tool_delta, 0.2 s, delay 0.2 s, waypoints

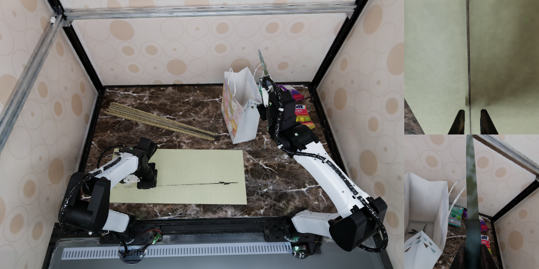R 240 631 558, 13 29 95, 89 -46 2, 17. L -204 958 365, 14 99 0, -4 1 100, 16. Camera 985, 0 85 53, 100 0 0

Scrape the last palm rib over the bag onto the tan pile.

R500500500499500500483 L501498501501500501501
